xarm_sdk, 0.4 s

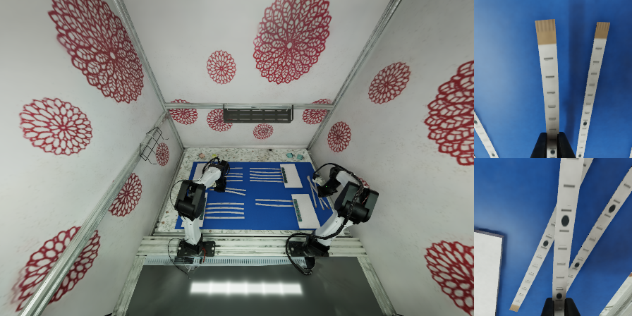R 292 -474 45, -3 2 -100, 26 -97 -3, 8. L 333 189 48, 2 0 -100, 99 -13 2, 8. Camera -94 83 881, 65 0 -76, 0 -100 0
right.set_servo_cartesian([292.1, -473.9, 44.8, -178.5, 1.7, 14.9])
right.set_gripper_position(74)
left.set_servo_cartesian([333.1, 189.4, 47.6, 178.9, 0.1, 82.7])
left.set_gripper_position(75)

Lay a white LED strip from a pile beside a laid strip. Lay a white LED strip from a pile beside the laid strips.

right.set_servo_cartesian([260.8, -354.2, 71.1, -180.4, 0.5, 47.0])
right.set_gripper_position(33)
left.set_servo_cartesian([284.0, 190.8, 38.9, 180.0, 0.1, 92.0])
left.set_gripper_position(29)
